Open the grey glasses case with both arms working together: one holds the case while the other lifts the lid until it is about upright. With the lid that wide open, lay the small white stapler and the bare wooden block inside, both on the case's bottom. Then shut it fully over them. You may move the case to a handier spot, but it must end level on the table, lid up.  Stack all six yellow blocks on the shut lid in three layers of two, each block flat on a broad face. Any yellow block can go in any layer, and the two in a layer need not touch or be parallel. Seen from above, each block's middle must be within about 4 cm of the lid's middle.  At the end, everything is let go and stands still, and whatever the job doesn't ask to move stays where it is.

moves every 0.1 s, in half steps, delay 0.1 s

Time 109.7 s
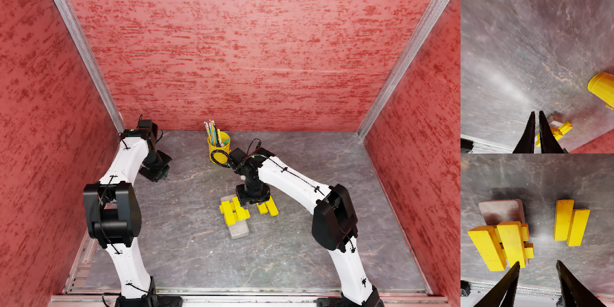C551 R517700355501600501596499527051 L436692377511599513555483582004

R571480522539494512500
R574488522539494512500
R570494526540494513500
R550496531534494511500
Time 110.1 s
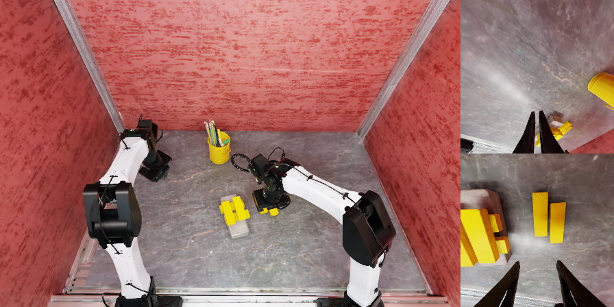C551 R530702352497599511596500527051 L436692377511599513555483582004

R533512533531494509500
R519520535528494506500
R516528528524494505500
R512516527521496506500
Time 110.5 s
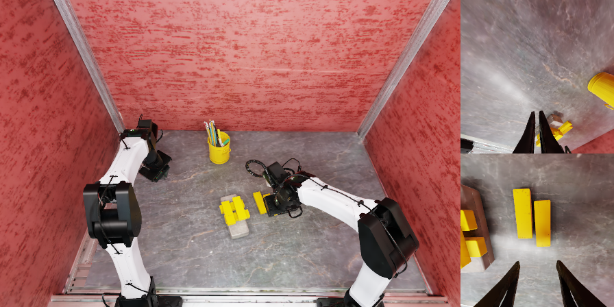C551 R538709352494598519596500529051 L436692377511599513555483582004

R504506531521496506500
R498498532519498505500
R498498529516498505500
R499500524513498503500
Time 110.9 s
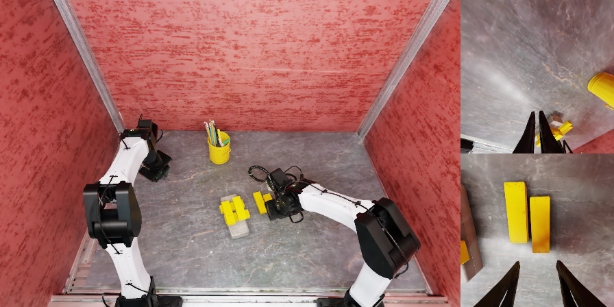C551 R539713353492597523595501530051 L436692377511599513555483582004

R501504521512498501500
R503506520510498500500
R504510518508500499500
R505510516508500499500
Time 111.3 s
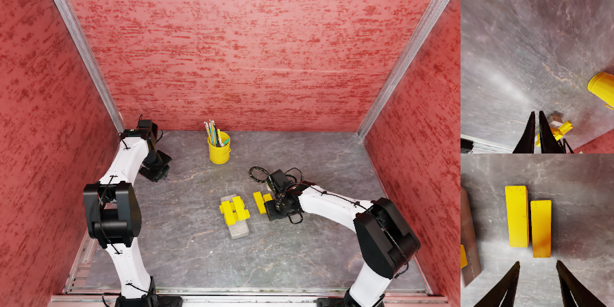C551 R538714354491596525595501530051 L436692377511599513555483582004

R506508515507500498500
R506506515
R506502515
R506502515
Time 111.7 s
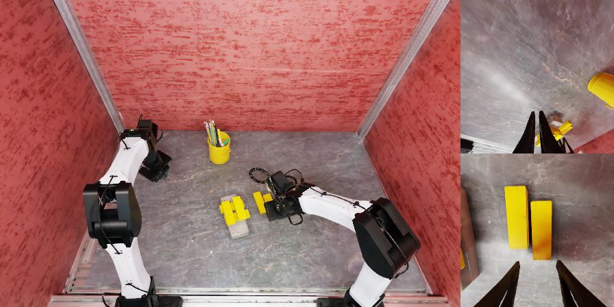C551 R538715354490596526595502530051 L436692377511599513555483582004

R507502513
R506502512
R506504512
R504504508
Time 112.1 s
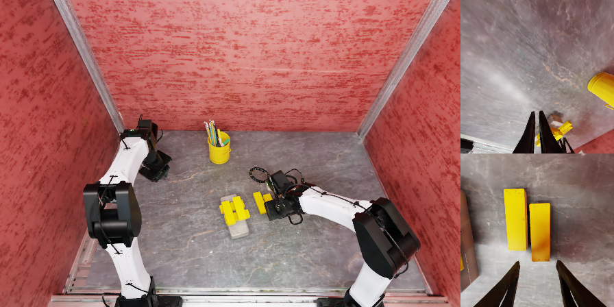C551 R539715355491596528595500530051 L436692377511599513555483582004

R502502504
hold
hold
hold
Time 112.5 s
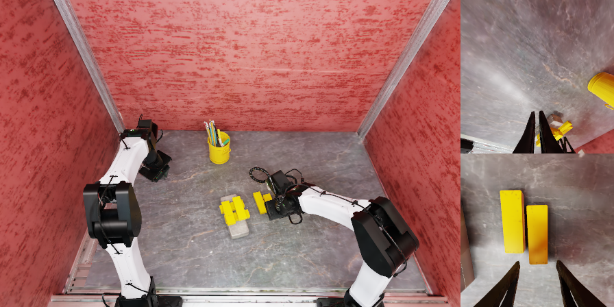C551 R539716356492596528595499530051 L436692377511599513555483582004

hold
R498506503
R499512504
R500516507
R501518506
R500520503
R500520500
